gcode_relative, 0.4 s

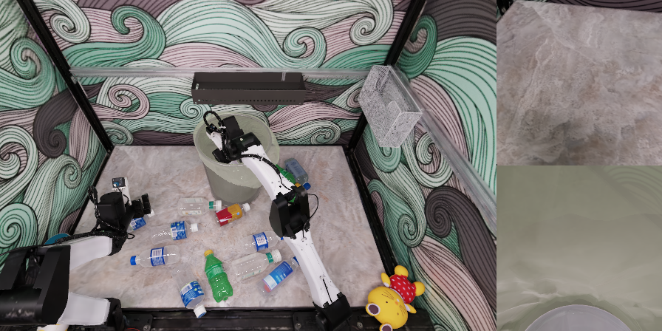R 552 23 156, 54 37 -76, 68 -72 13, 48. L 384 335 112, 88 15 -46, 16 -99 -1, 94. Camera -128 -64 881, 65 -1 -76, -1 -100 1

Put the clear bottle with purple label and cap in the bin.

T1 G91 G1 X-6.7 Y-3.6 Z-18.4 A0.3 B4.1 C-2.8 S4.6
